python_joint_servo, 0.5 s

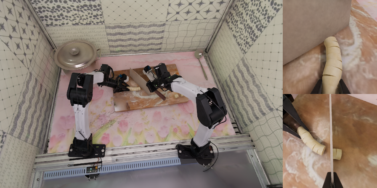R joints 31 102 71 -21 -11 -6, 380 -36 105, 41 48 -78, 67 -74 -10, 3. L joints -9 126 79 -29 59 74, 398 97 35, 0 -88 -48, -100 0 0, 23. Camera -185 20 944, 51 -1 -86, 1 -100 2
right.servo_j([0.538, 1.781, 1.247, -0.373, -0.195, -0.098])
right.gripper.move(0.003)
left.servo_j([-0.149, 2.196, 1.376, -0.508, 1.038, 1.288])
left.gripper.move(0.023)

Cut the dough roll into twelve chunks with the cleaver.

right.servo_j([0.310, 1.874, 1.383, -0.456, -0.323, -0.352])
right.gripper.move(0.000)
left.gripper.move(0.022)
